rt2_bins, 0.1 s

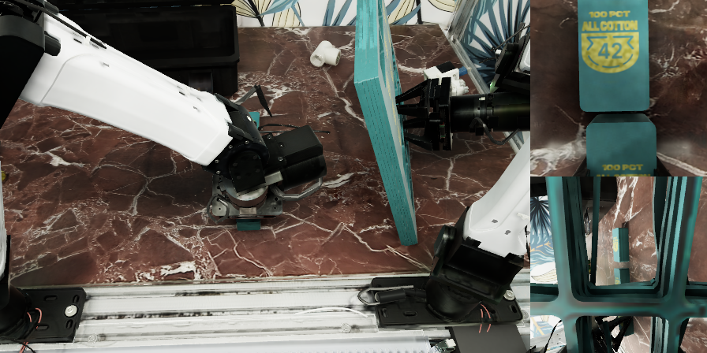R 269 -269 119, 35 86 -37, -4 -38 -92, 50. L 176 -28 19, 43 0 -90, -1 -100 -1, 38. Camera -201 -38 563, 62 -3 -78, -4 -100 1

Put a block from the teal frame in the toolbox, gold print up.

0 128 128 128 128 128 128 236 128 130 138 129 129 128 184
